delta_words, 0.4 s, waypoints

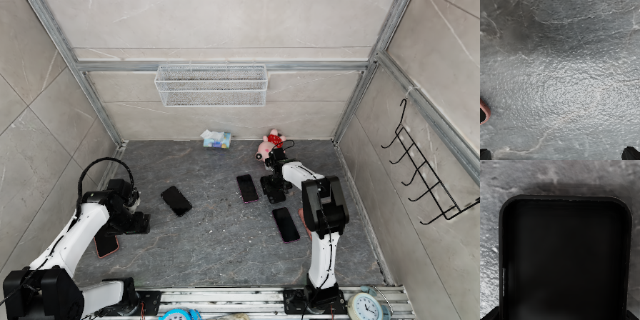R 150 865 552, -7 96 26, 97 0 26, 74. L -374 786 324, -1 100 7, 100 1 6, 91. Camera 888, 0 77 64, 100 0 0

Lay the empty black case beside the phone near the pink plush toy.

R right 1 down 5 away 12 tipaway 3 ccw 1 tipleft 1 close 14 L near 1 tipaway 0 open 1
